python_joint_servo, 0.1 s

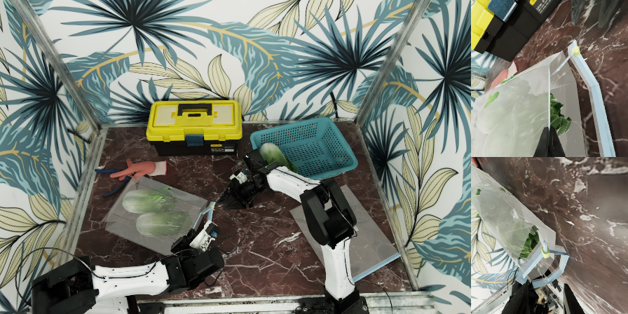R joints 28 121 83 -33 -52 47, 327 24 80, -21 79 -57, -28 -61 -74, 33. L joints -69 77 28 -11 -58 -8, 224 125 95, 88 6 -48, -30 -70 -65, 1. Camera -97 2 996, 56 -2 -83, -3 -100 1
right.servo_j([0.490, 2.113, 1.446, -0.580, -0.916, 0.825])
right.gripper.move(0.033)
left.servo_j([-1.203, 1.346, 0.486, -0.189, -1.009, -0.148])
left.gripper.move(0.001)

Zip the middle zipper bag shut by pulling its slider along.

right.servo_j([0.504, 2.185, 1.507, -0.552, -0.907, 0.839])
right.gripper.move(0.034)
left.servo_j([-1.203, 1.346, 0.486, -0.188, -1.008, -0.148])
left.gripper.move(0.000)
